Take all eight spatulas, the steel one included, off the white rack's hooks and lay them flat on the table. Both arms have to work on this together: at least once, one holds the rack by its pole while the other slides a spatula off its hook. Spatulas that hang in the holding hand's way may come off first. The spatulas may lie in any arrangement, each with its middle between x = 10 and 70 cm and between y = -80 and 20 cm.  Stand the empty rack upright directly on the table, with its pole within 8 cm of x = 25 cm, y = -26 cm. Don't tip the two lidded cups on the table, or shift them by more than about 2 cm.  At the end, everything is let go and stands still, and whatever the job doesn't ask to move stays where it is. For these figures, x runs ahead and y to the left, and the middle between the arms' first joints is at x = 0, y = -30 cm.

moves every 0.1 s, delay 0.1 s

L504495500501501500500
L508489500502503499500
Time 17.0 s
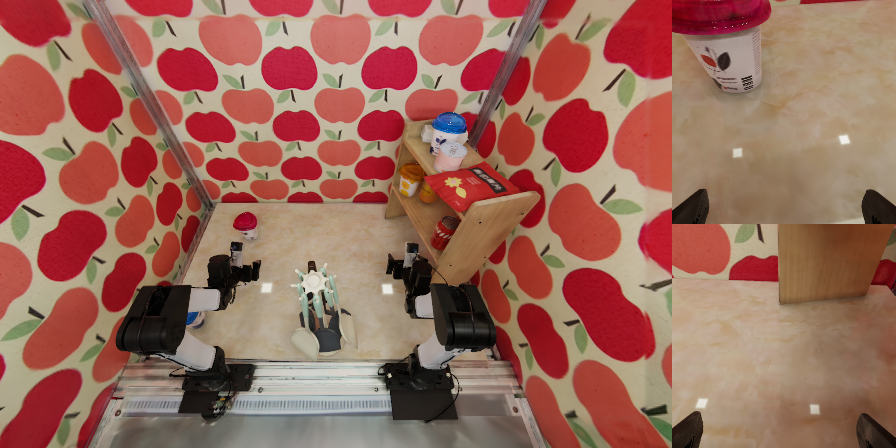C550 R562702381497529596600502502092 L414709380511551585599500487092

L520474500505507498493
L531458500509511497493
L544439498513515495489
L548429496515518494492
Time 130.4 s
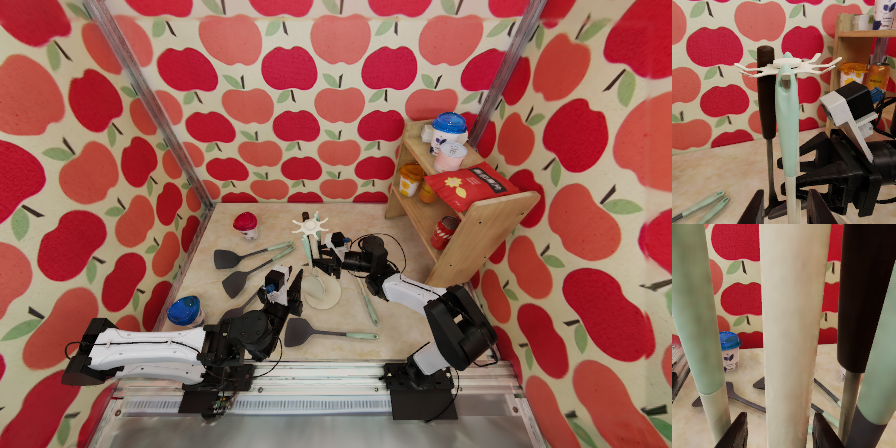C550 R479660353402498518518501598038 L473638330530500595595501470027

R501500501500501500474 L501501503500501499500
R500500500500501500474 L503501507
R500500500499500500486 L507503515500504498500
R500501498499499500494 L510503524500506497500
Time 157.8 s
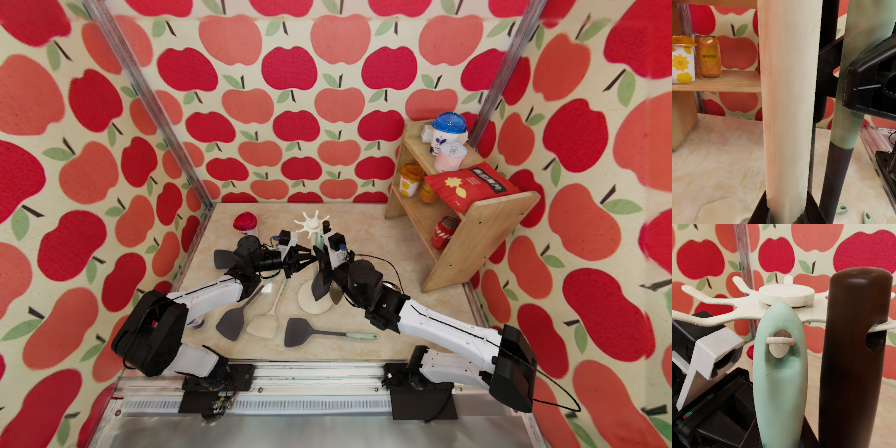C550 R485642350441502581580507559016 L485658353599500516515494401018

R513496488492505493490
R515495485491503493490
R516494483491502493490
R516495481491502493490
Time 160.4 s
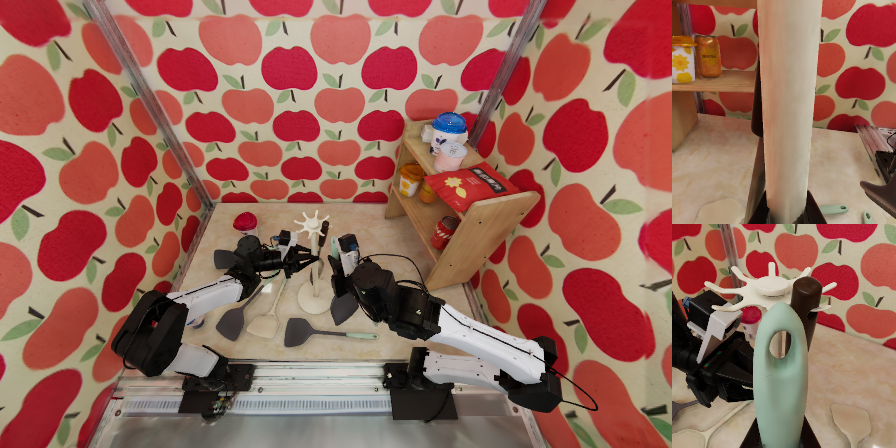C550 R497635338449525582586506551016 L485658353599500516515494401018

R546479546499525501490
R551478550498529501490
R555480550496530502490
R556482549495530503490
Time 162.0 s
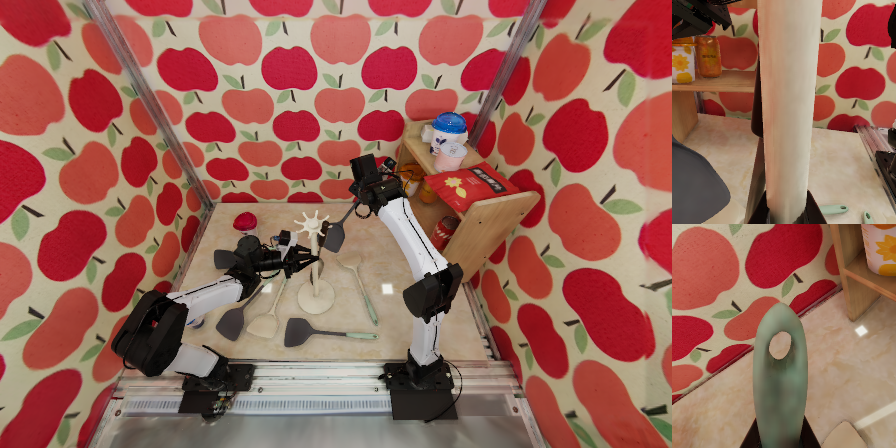C550 R524645409510563577577544455016 L485658353599500516515494401018

R485592514471515527490
R487594507469517526490
R491593499468519526490
R494590495467520525490
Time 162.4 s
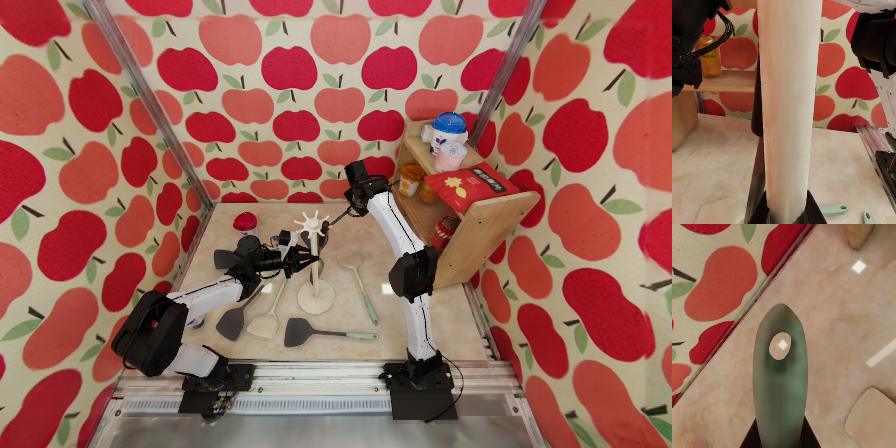C550 R519670416502581559559547434016 L485658353599500516515494401018

R500585489467522523490
R503580486467524522490
R506574481467525521490
R508569477467525519490
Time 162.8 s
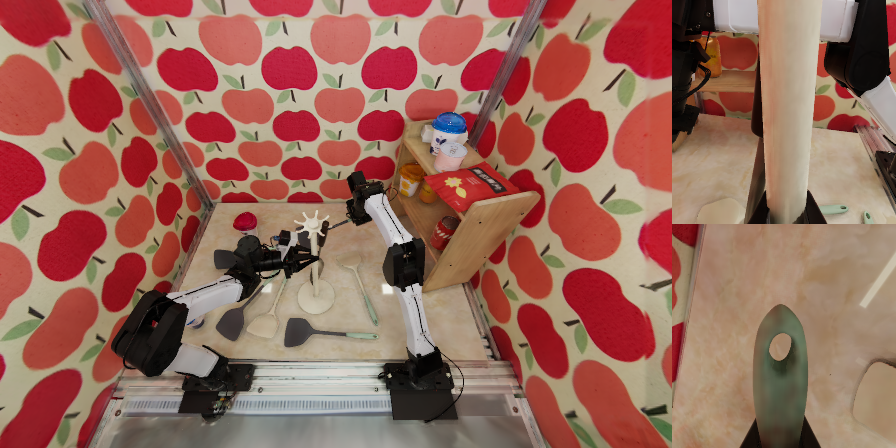C550 R519693416494593536534536413016 L485658353599500516515494401018

R508562476470522517490
R507557477474519514490
R504552479479514511490
R502553480483510508490
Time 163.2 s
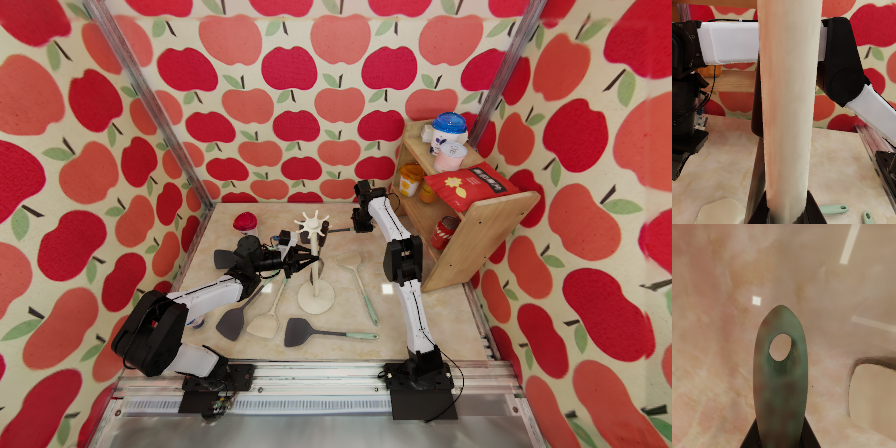C550 R522707413487597519511521403016 L485658353599500516515494401018

R500550484486506506490
R500546487489504505490
R501535490491502504490
R502530489492502504490
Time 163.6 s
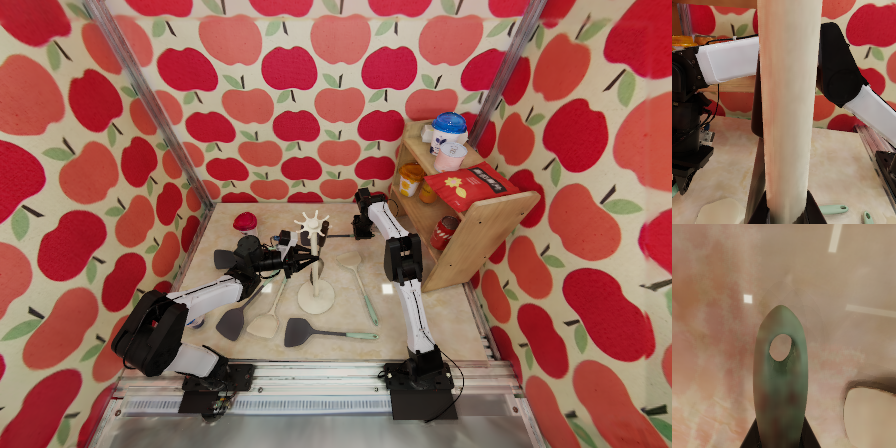C550 R522717412485598514505515401016 L485658353599500516515494401018

R502525488492502503490
R503523486491502503490
R503519486491502503490
R503518486491501503490
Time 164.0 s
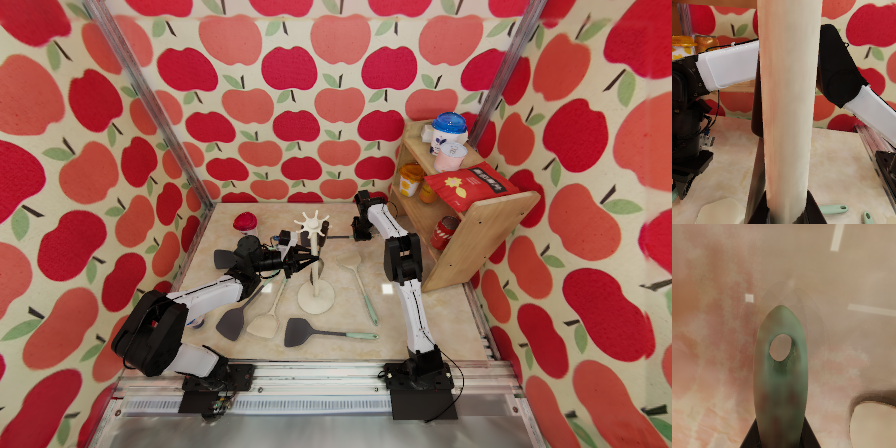C550 R522719412484598515505516401016 L485658353599500516515494401018

R503518485490501503490
R504517486491501502490
R503514489493501501490
R502510491495501500490
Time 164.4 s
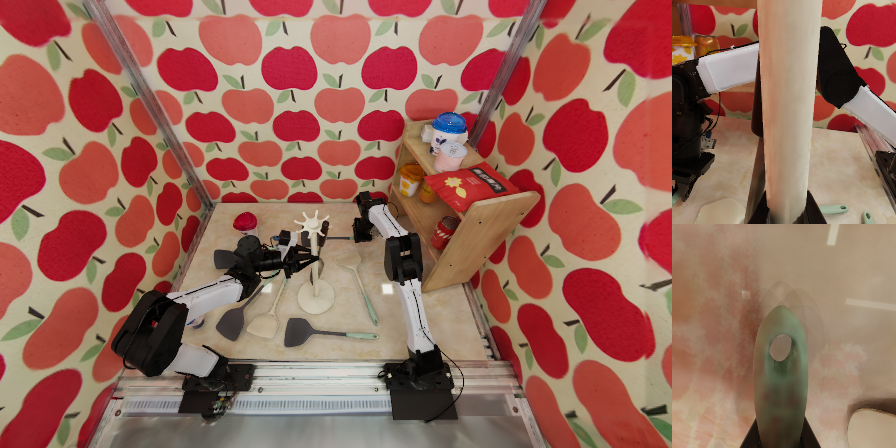C550 R522722411482598512504512401016 L485658353599500516515494401018

R500504495497500500490
R499500498
hold
R499498501
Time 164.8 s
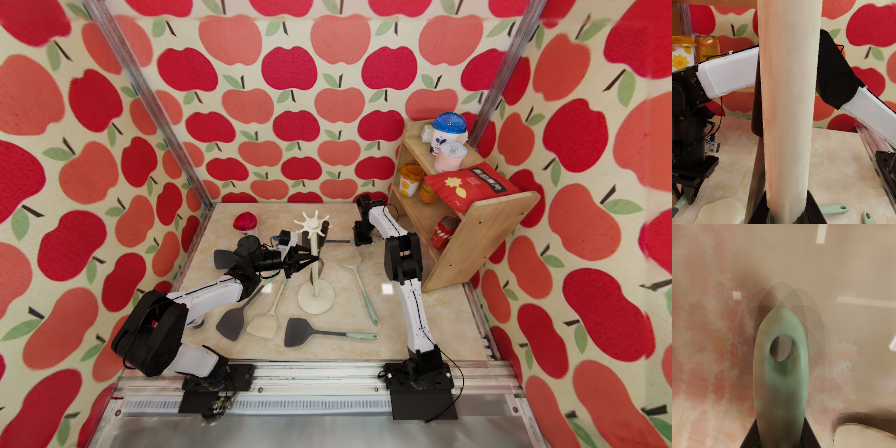C550 R523724409482598507503508400016 L485658353599500516515494401018

R499497502
R499497503
R499497503
R499497503
R500497502
R500498502
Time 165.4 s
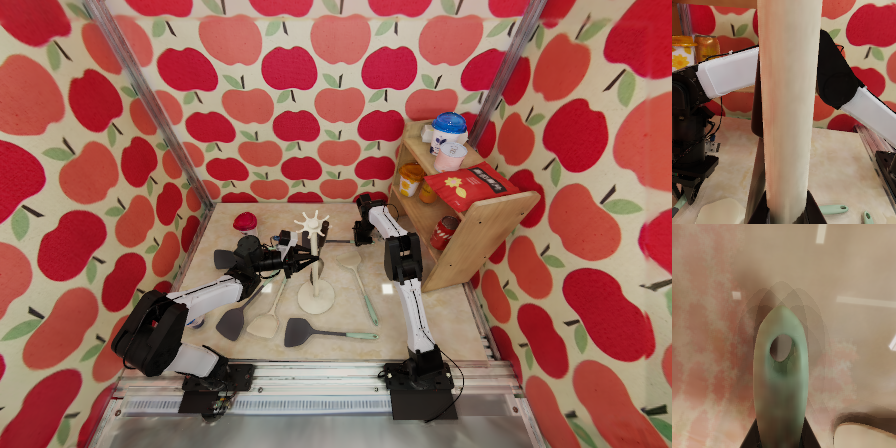C550 R523724409482598507503508400016 L485658353599500516515494401018

hold
hold
hold
hold
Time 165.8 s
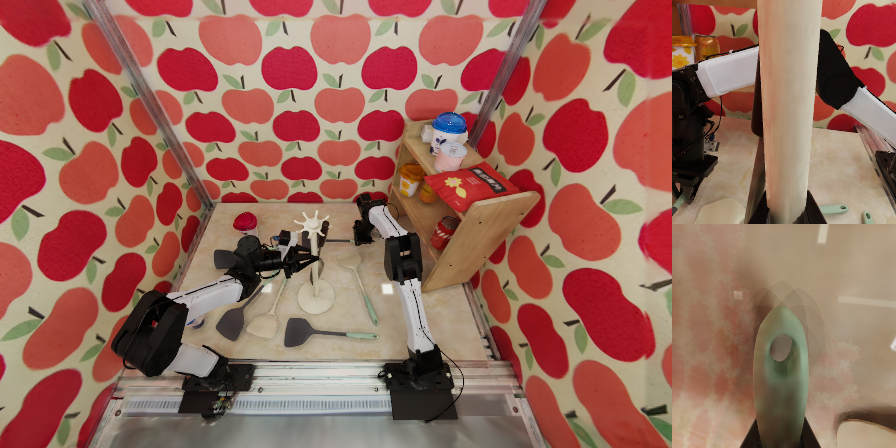C550 R523723409482598508503509400016 L485658353599500516515494401018

hold
R501501500500500500514
R501500500500500500512
R500501499500500500510
R501501499
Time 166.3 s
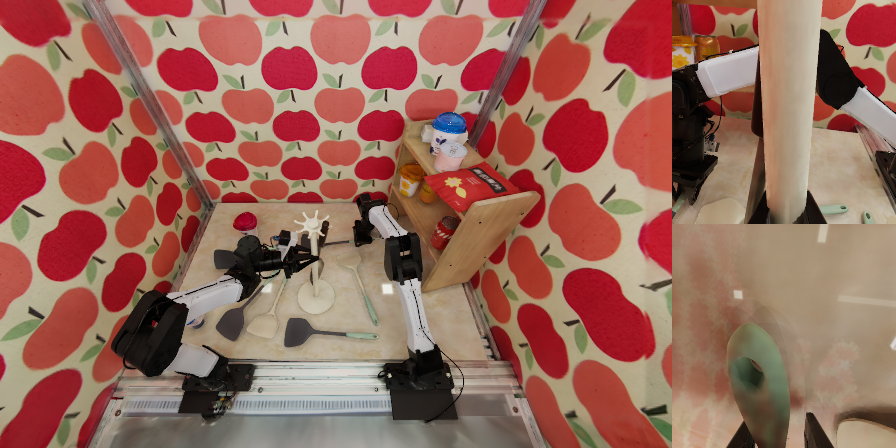C550 R522723409481598508503509400028 L485658353599500516515494401018

hold
hold
R501500499
hold
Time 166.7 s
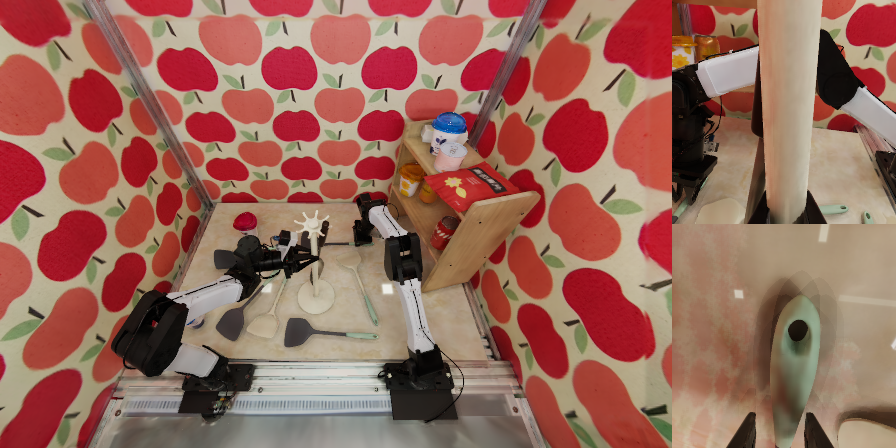C550 R522723410481598508503509400028 L485658353599500516515494401018

R501487498
R501475498
R495459500503495502500
R488447502507491505500
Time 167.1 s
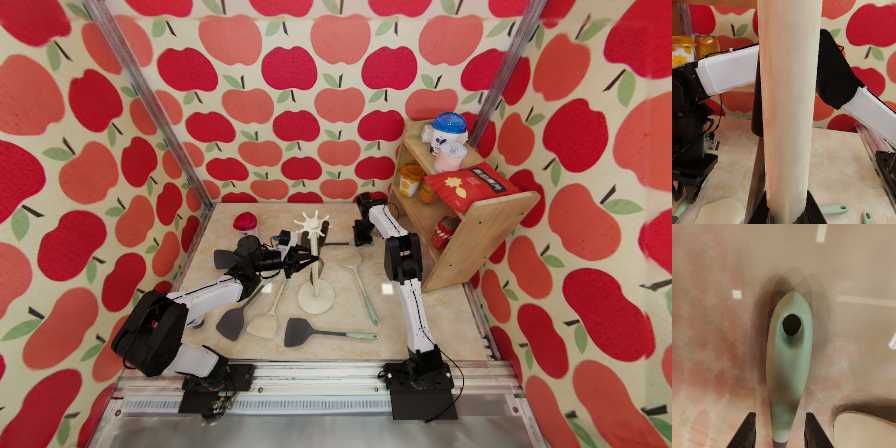C550 R522721409481598508503509400028 L485658353599500516515494401018

R480446499513482508500
R473443497518475511500
R469439497524470514500
R465438501529468515500
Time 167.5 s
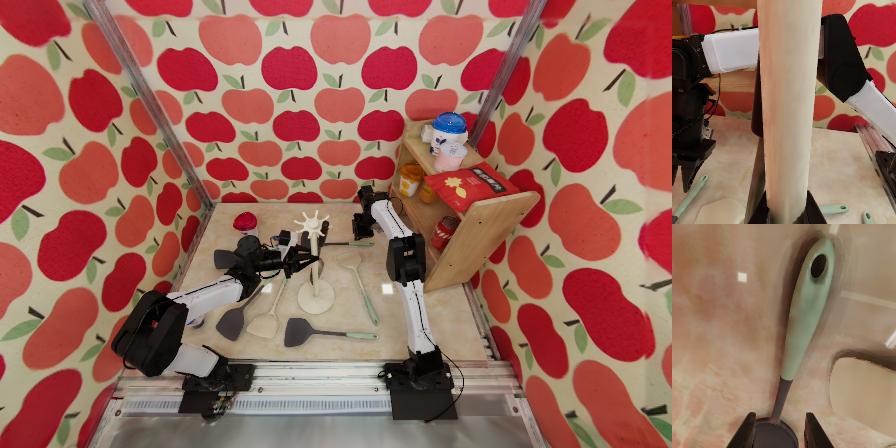C550 R519709409473596513516517403028 L485658353599500516515494401018

R465440501532467515500
R466441501534467514500
R469441499536467513500
R471439497538467513500
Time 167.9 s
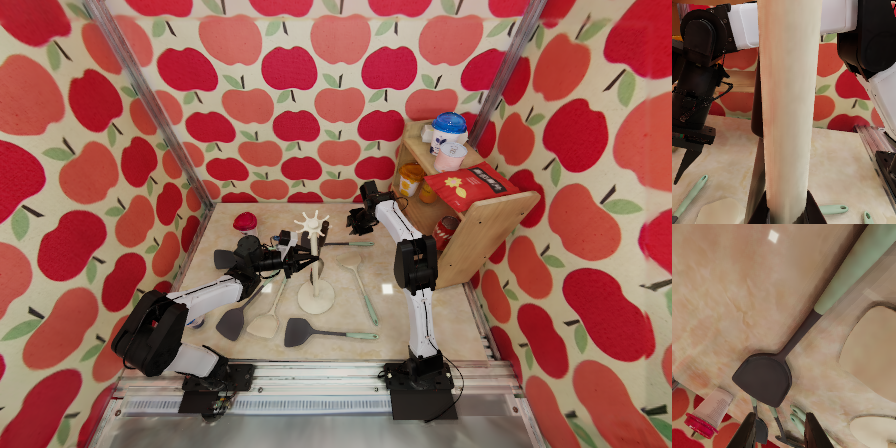C550 R511695406456587524538542418028 L485658353599500516515494401018

R475438494540468512500
R477436492542468512500
R481436489543470511505
R484436488545471511505
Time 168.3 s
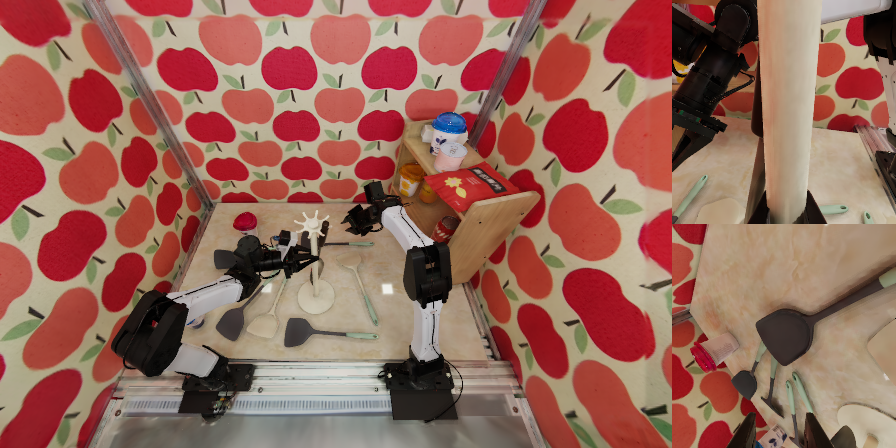C550 R507684402442575532551564443028 L485658353599500516515494401018

R487437484546472509500
R489437482547473509500
R493438480548474508500
R496439477549475507500
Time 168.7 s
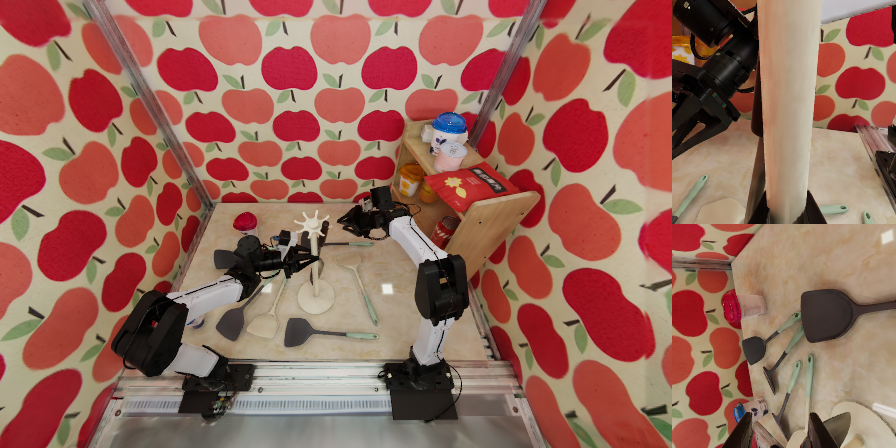C550 R503671393425555538555583487032 L485658353599500516515494401018

R498441473550476506500
R498443470550477506500
R499445466551478505500
R500447464551479505500
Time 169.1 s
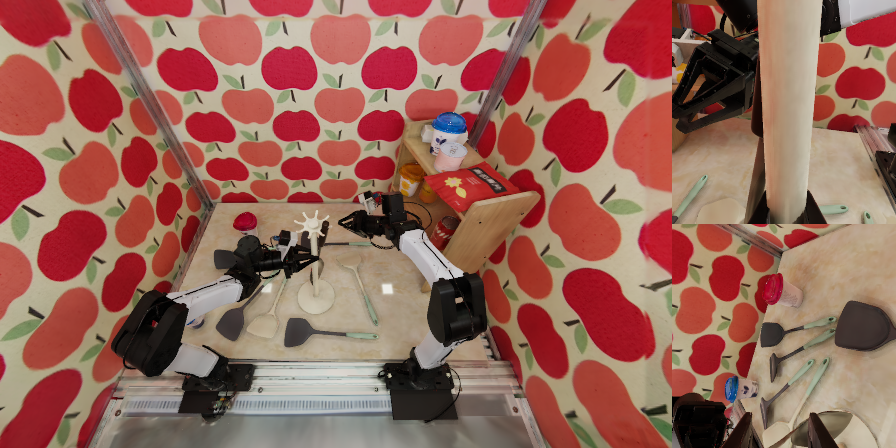C550 R503660383415536539549582530032 L485658353599500516515494401018

R502450461552480504500
R503452459552481504500
R503456456552482503505
R504459454552482502500
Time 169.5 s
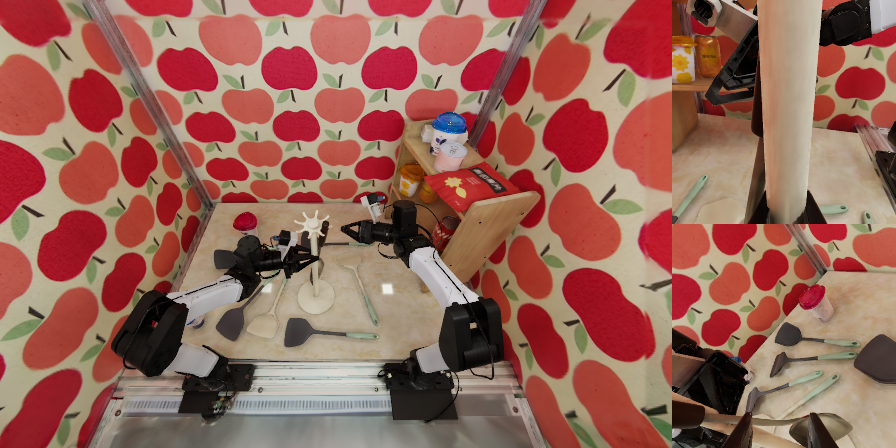C550 R505651371408519535538563567033 L485658353599500516515494401018

R504464454550484502500
R504468456548485501500
R503474462541488501500
R503476468536490501500
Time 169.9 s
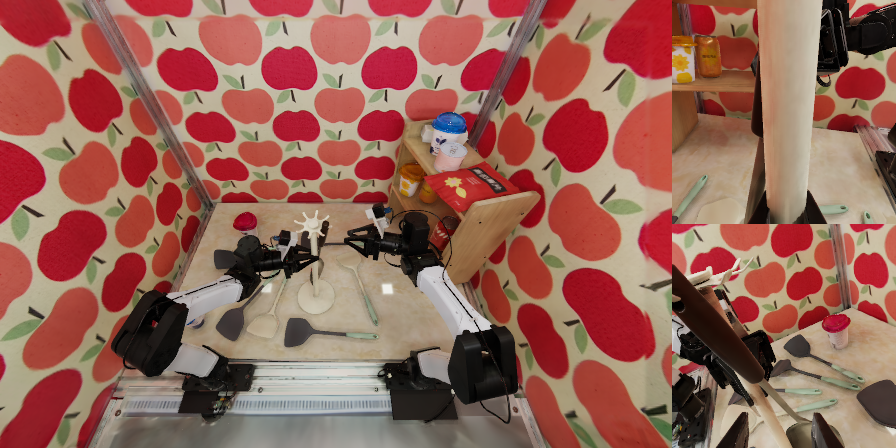C550 R506644358404505526526531591036 L485658353599500516515494401018

R503481476528492501500
R503484482522494501500
R502487489516496501500
R501490493511497501500
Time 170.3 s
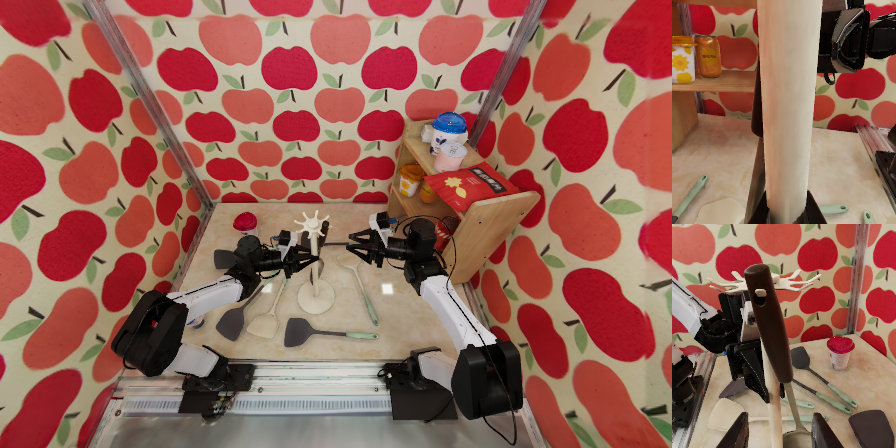C550 R507641351402500520520511597036 L485658353599500516515494401018

R501491495509498501500
R501492496507499500500
R501492496506499500500
R501492497506499500500
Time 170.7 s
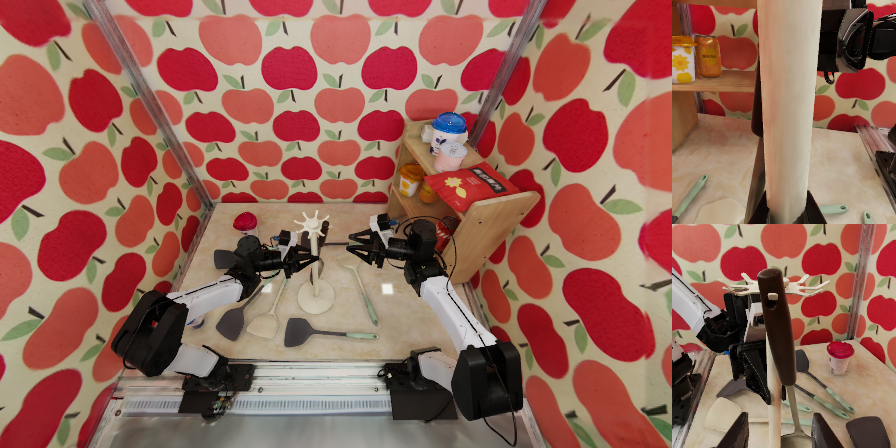C550 R507640351402499519519506598036 L485658353599500516515494401018

R501493497505499501500
R501494498504500501500
R500495499
R500498499
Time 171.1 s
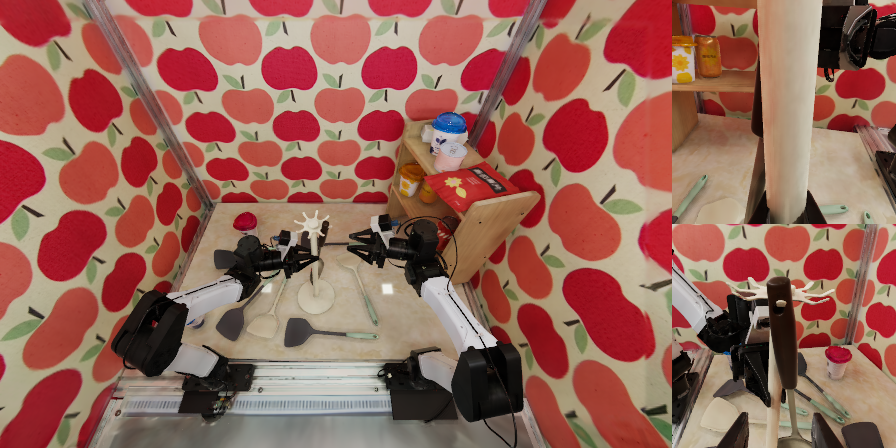C550 R507639350402497518518502598036 L485658353599500516515494401018

hold
hold
R500502501
R500502501
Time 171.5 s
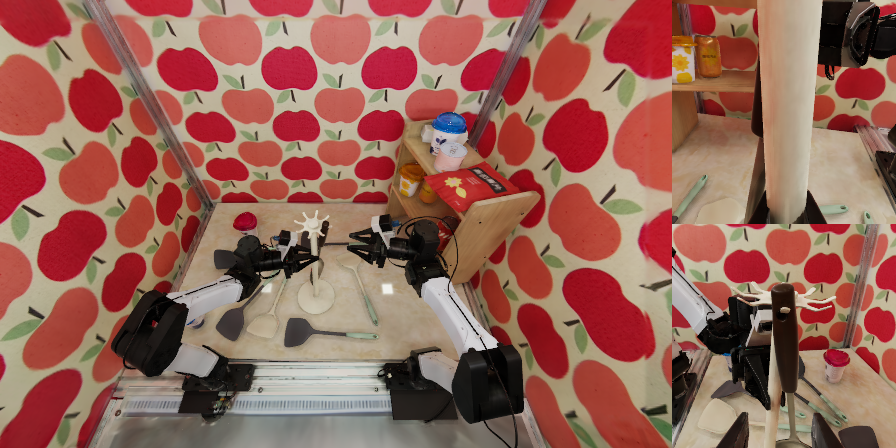C550 R507638349402497518518500598036 L485658353599500516515494401018

R500502501
hold
hold
hold
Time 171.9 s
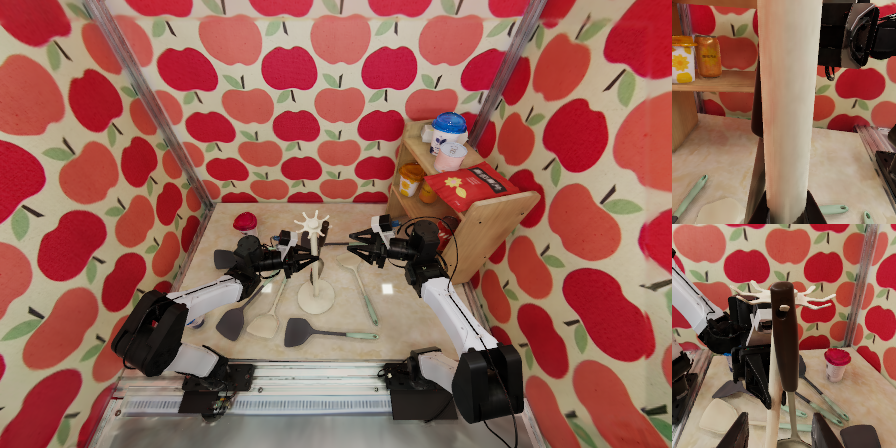C550 R507638349402497518518501598036 L485658353599500516515494401018

hold
R497501501
R494502502
R487503504501500499500
R481505507
R472506510503501499500
R468505513505502499500
R466502514508503499500
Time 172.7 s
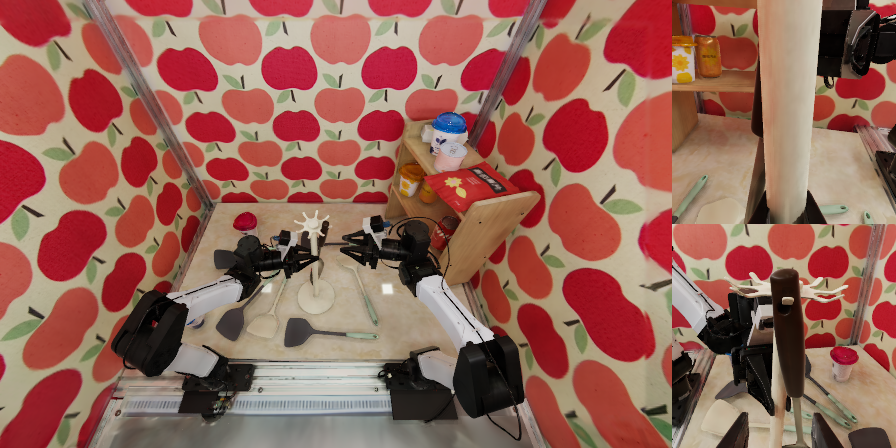C550 R501642350401498516516503599036 L485658353599500516515494401018

R467498516510503500500
R472494515510504500500
R477492514510504501500
R483491511509503501500
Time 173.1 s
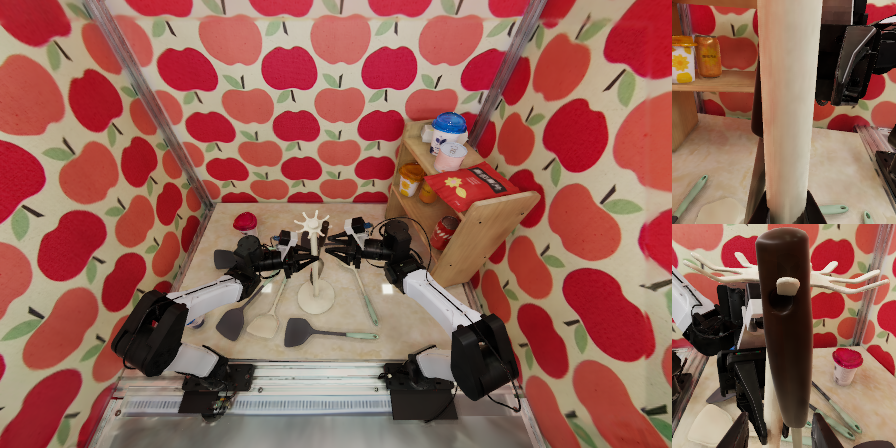C550 R491645352401500516516500599036 L485658353599500516515494401018

R487491510508503501500
R492490508507502501500
R494490506506501501500
R496490504505501501500
